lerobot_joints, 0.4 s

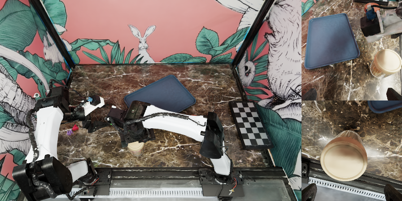R joints 72 116 111 -82 1 58, 124 74 157, 2 4 -100, 25 -97 -4, 93. L joints 16 67 59 -76 55 84, 216 220 225, 26 -78 -56, -95 -30 -2, 93. Camera -139 8 871, 55 1 -83, 0 -100 -2
{"right_j1.pos": 72.5, "right_j2.pos": 116.4, "right_j3.pos": 111.2, "right_j4.pos": -81.9, "right_j5.pos": 1.0, "right_j6.pos": 57.5, "right_grip.pos": 100, "left_j1.pos": 16.0, "left_j2.pos": 67.1, "left_j3.pos": 59.1, "left_j4.pos": -75.7, "left_j5.pos": 55.3, "left_j6.pos": 84.5, "left_grip.pos": 100}

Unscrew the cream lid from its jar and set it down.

{"right_j1.pos": 73.5, "right_j2.pos": 118.5, "right_j3.pos": 113.8, "right_j4.pos": -85.4, "right_j5.pos": 0.3, "right_j6.pos": 58.3, "right_grip.pos": 100, "left_j1.pos": 15.4, "left_j2.pos": 67.8, "left_j3.pos": 60.9, "left_j4.pos": -80.3, "left_j5.pos": 57.5, "left_j6.pos": 86.5, "left_grip.pos": 100}
